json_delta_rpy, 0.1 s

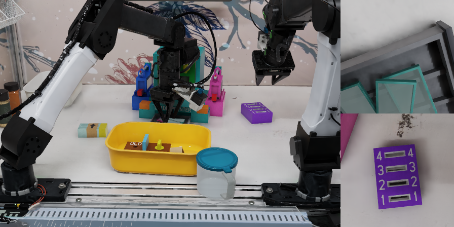R 362 -268 140, 53 5 -85, 10 -100 0, 43. L 346 3 38, -1 0 -100, -84 54 1, 37. Camera -704 -27 467, 93 2 -37, 3 -100 0

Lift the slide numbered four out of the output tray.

{"right": {"grip": 0.44}, "left": {"grip": 0.38}}
